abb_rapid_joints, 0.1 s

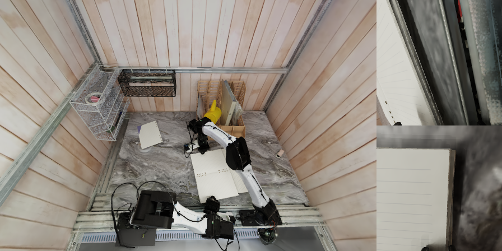R joints 35 145 132 -86 -2 -66, 367 -38 30, -15 -5 -99, 97 18 -16, 17. L joints -98 111 60 -27 -47 17, 68 -65 25, 70 -25 -67, -63 23 -74, 58. Camera -113 68 884, 63 -2 -77, -2 -100 1
T_ROB_R: MoveAbsJ [35.3,145.1,132.1,-85.5,-1.8,-65.7], vmax, fine, tool0;
T_ROB_R: g_MoveTo 16.6;
T_ROB_L: MoveAbsJ [-98.3,111.0,60.0,-26.6,-46.7,17.3], vmax, fine, tool0;
T_ROB_L: g_MoveTo 57.6;

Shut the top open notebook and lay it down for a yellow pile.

T_ROB_R: MoveAbsJ [33.6,142.6,125.2,-78.9,-1.8,-67.9], vmax, fine, tool0;
T_ROB_R: g_MoveTo 15.6;
T_ROB_L: MoveAbsJ [-98.3,111.0,60.1,-26.7,-46.7,17.3], vmax, fine, tool0;
T_ROB_L: g_MoveTo 57.9;
